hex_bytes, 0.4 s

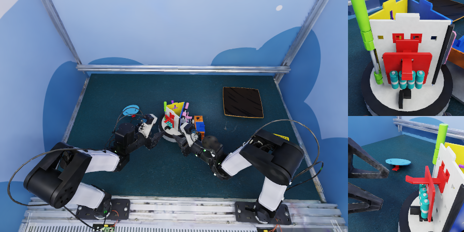R 14 732 409, -71 17 68, 69 0 73, 30. L -74 734 437, 65 33 68, 72 0 -69, 57. Camera 847, 0 82 57, 100 0 0

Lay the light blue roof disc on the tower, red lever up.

800800800800800800ADF7FF7FE7FE80080080061C
